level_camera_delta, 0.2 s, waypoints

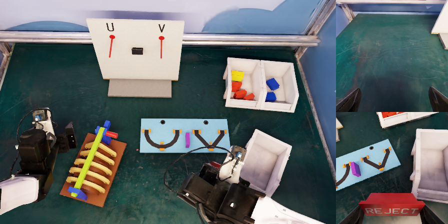R 173 736 214, 22 71 68, 93 7 -37, 75. L -329 794 372, -12 47 88, 99 2 13, 97. Camera 859, 3 88 48, 100 -3 0

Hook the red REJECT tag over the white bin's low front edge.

R540513479491506497495 L500500500
